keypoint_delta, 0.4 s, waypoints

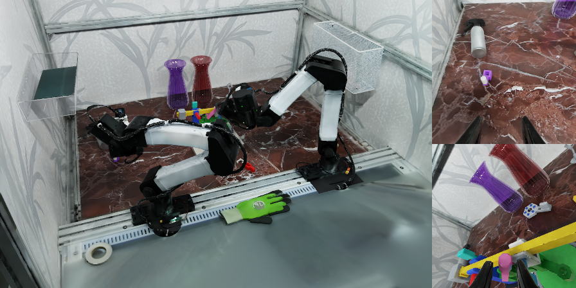R 16 703 1183, -55 22 81, 65 71 25, 25. L -302 707 946, -25 57 78, 96 1 29, 41. Camera 861, 0 60 80, 100 0 0

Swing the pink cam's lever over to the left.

R500498506498495499504502502 L500500500504500501496500499
